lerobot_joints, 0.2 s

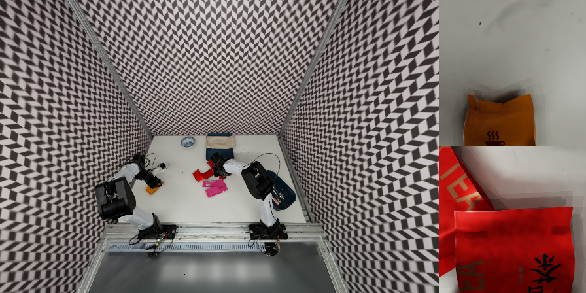R joints 38 118 78 -33 9 30, 360 -56 15, 31 4 -95, 12 -99 -1, 65. L joints 21 92 58 -49 11 63, 281 376 58, 14 -15 -98, -68 -73 1, 78. Camera -112 -53 899, 63 1 -78, 0 -100 -1
{"right_j1.pos": 37.6, "right_j2.pos": 117.8, "right_j3.pos": 77.5, "right_j4.pos": -32.6, "right_j5.pos": 9.0, "right_j6.pos": 29.7, "right_grip.pos": 71, "left_j1.pos": 20.7, "left_j2.pos": 92.4, "left_j3.pos": 57.5, "left_j4.pos": -49.5, "left_j5.pos": 10.6, "left_j6.pos": 62.5, "left_grip.pos": 85}

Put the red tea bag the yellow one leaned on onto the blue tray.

{"right_j1.pos": 37.6, "right_j2.pos": 117.6, "right_j3.pos": 77.0, "right_j4.pos": -32.5, "right_j5.pos": 9.0, "right_j6.pos": 29.7, "right_grip.pos": 28, "left_j1.pos": 20.7, "left_j2.pos": 92.4, "left_j3.pos": 57.5, "left_j4.pos": -49.5, "left_j5.pos": 10.6, "left_j6.pos": 62.5, "left_grip.pos": 85}
